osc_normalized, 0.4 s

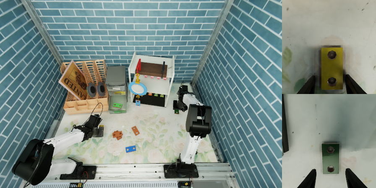R 422 -363 44, 26 -4 -96, -15 -99 0, 51. L 252 231 14, 42 0 -91, 0 -100 0, 51. Camera -128 -60 894, 64 -1 -77, -1 -100 1

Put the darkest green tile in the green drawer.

[0.004, -0.004, -0.076, 0.000, 0.000, 0.000, -0.11, -0.001, -0.002, 0.000, -0.003, 0.001, -0.002, -0.11]
